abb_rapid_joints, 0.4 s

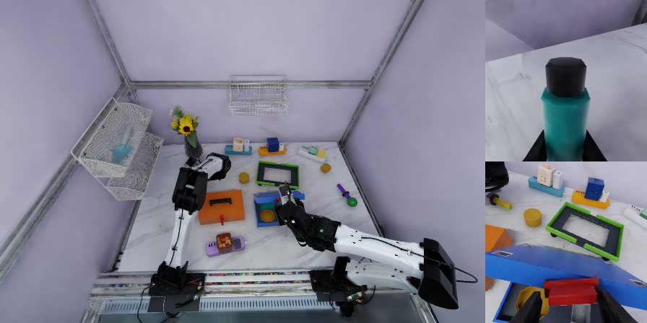R joints 58 63 38 -15 41 18, 250 -106 170, 86 14 -49, 25 -95 16, 55. L joints -18 140 108 -73 -62 -98, 447 310 64, 17 88 -45, 96 -25 -12, 30. Camera -128 63 874, 64 -1 -77, -2 -100 0
T_ROB_R: MoveAbsJ [58.2,62.6,37.8,-15.1,41.2,18.2], vmax, fine, tool0;
T_ROB_R: g_MoveTo 55.1;
T_ROB_L: MoveAbsJ [-18.2,139.8,108.3,-73.5,-62.1,-98.4], vmax, fine, tool0;
T_ROB_L: g_MoveTo 29.8;

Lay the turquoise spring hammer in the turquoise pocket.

T_ROB_R: MoveAbsJ [57.7,62.0,37.2,-13.4,40.3,17.4], vmax, fine, tool0;
T_ROB_R: g_MoveTo 56.3;
T_ROB_L: MoveAbsJ [-18.6,136.5,109.9,-73.3,-65.4,-97.5], vmax, fine, tool0;
T_ROB_L: g_MoveTo 15.1;
